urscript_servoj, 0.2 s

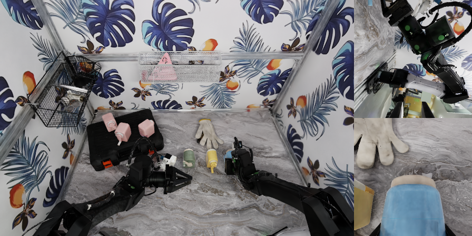R joints 22 82 34 3 18 16, 351 -219 70, 73 -4 -68, -3 -100 2, 56. L joints -33 77 29 35 56 -88, 208 9 195, 2 -99 -14, 16 -13 98, 21. Camera -96 56 872, 67 -1 -74, -2 -100 0
servoj([0.3875, 1.4270, 0.5942, 0.0503, 0.3135, 0.2736]) # right
rq_move(100) # right
servoj([-0.5768, 1.3458, 0.5052, 0.6120, 0.9818, -1.5368]) # left
rq_move(198) # left

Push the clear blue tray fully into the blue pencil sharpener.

servoj([0.3883, 1.3176, 0.7153, -0.1464, 0.2971, 0.2425]) # right
rq_move(214) # right
servoj([-0.5673, 1.3494, 0.5485, 0.5057, 1.0219, -1.3329]) # left
rq_move(201) # left
